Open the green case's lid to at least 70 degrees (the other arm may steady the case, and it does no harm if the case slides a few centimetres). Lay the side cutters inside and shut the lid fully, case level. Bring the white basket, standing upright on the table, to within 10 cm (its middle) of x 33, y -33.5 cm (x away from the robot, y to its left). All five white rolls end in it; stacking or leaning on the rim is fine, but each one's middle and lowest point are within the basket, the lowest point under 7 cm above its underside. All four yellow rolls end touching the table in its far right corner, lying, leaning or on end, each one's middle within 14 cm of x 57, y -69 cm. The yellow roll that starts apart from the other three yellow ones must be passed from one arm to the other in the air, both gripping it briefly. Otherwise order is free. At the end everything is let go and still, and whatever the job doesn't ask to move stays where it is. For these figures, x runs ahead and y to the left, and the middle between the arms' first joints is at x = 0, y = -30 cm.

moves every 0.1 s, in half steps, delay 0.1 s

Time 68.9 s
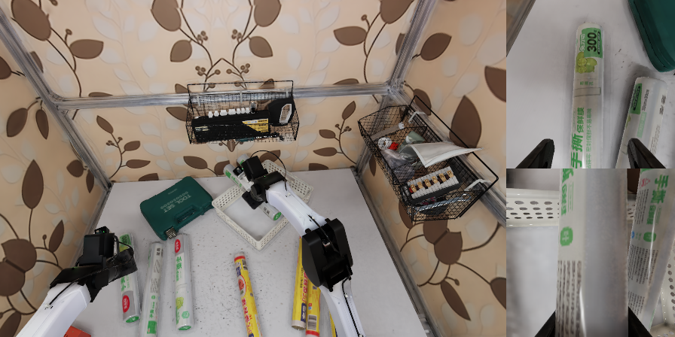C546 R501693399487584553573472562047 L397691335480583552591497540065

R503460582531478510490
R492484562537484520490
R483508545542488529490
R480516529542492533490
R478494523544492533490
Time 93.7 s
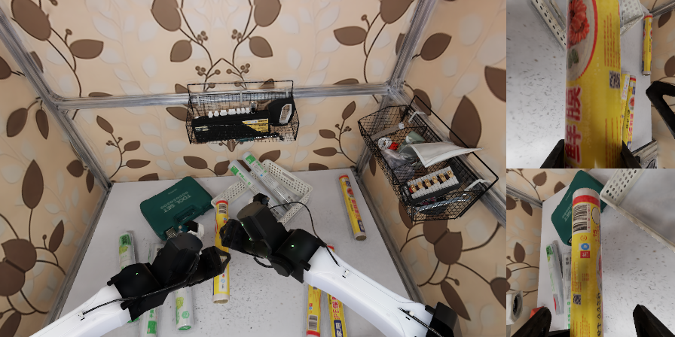C546 R484657338446565554578563503074 L480667326554566552576435505039

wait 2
R485510509
R470522522
R458534533
R451546539
R453546537
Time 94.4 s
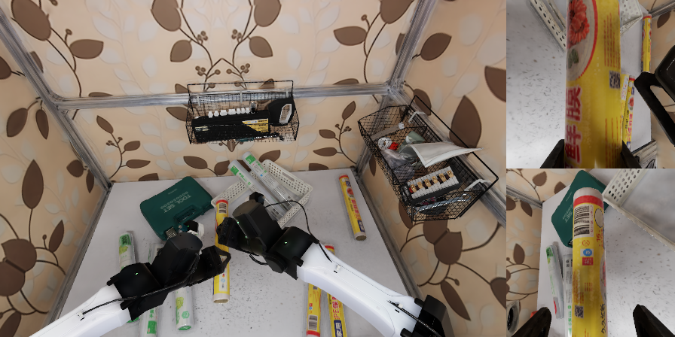C546 R480660341446565554578562503074 L480667326554566552575435504039

R456536535
R462526532
R468520526
R479514517
R485508511
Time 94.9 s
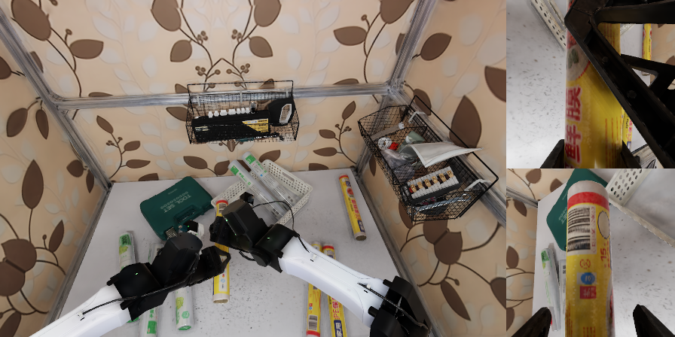C546 R474666346446565554579562503074 L480667326554566552576435505039

R489506507
R492508505
R492512505500500500460
R494512506500500500460
R494512504500500500471
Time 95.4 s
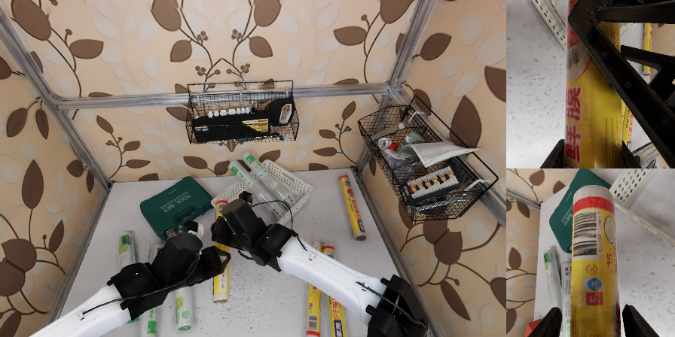C546 R474666347446564555578562503039 L479667326553566553576435505039

R494508500500498500488
R494508500500500500488
R496508500500500500488
R496506500
R498506498 L504498498
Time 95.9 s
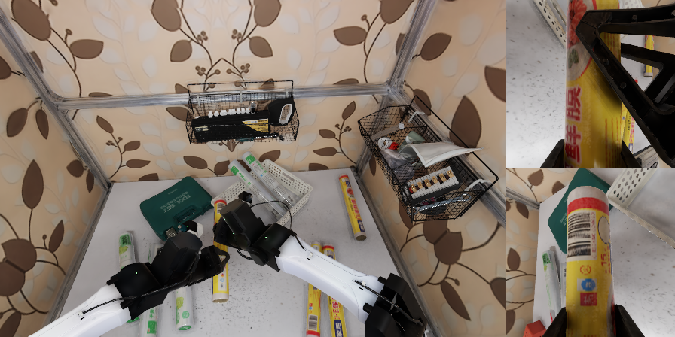C546 R473667347446564554578563503039 L479667327552567553576436506039

R498504500 L504498498
R498504498 L504498498
R498504498 L504498498
R498504498 L504498498
R500504498 L504498498
R500504498 L504498498
L506498498
L506498498
L506496498
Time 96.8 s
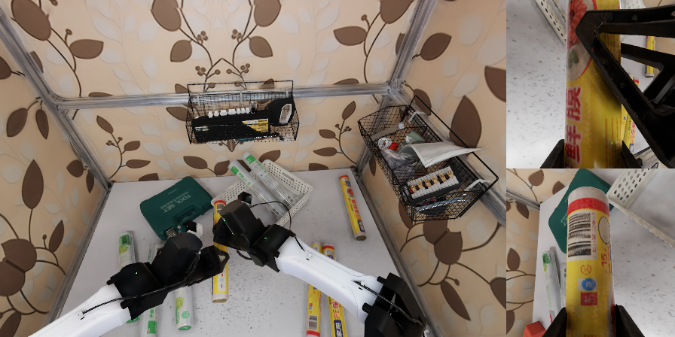C546 R473667347446564555578562504039 L479667327552567553577436506039

L506496498
L506496498
L506496498500500496532
L506496498500500496532
L500500500500500498521
R506494502 L488506505498494504500
R506494502 L488506505498494504500
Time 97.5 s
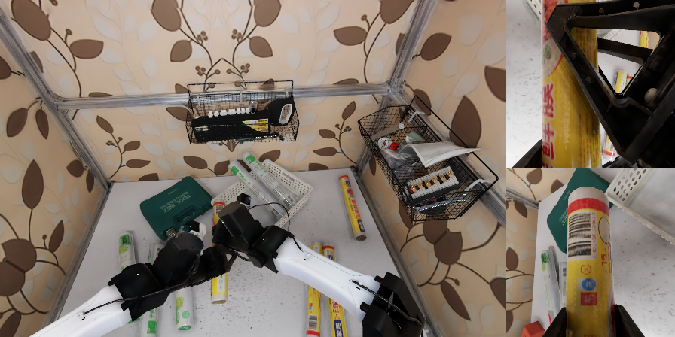C546 R472668347447565555578562504039 L481666326555565552575434503069

R506494502 L488506505498494504500
R504494502 L471484486498494504500
R504494502 L454462467
R504494500 L420436443498496506500
R502494500 L391420427497494510500
R529500514498498494490 L361468455494488524500
R558506532499500486490 L341534485489482539500
